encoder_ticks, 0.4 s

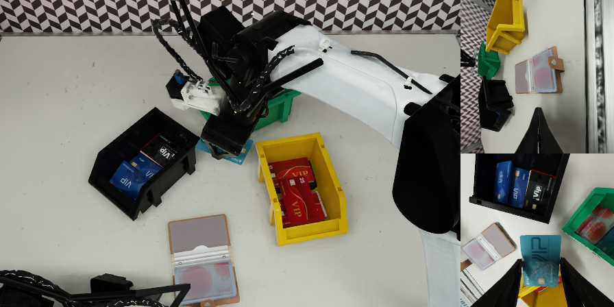R joints 41 117 105 -63 -6 -24, 328 8 124, 12 24 -96, 91 -40 1, 53. L joints -96 42 15 -29 -39 16, 89 112 63, 58 -49 -65, -76 -4 -65, 0. Camera -122 -3 715, 58 0 -81, 0 -100 0
2512,3374,3243,1332,1978,1775,53,954,2523,2215,1722,1602,2233,0

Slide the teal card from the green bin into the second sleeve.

2581,3307,3149,1351,1961,1694,49,954,2523,2215,1722,1602,2233,0
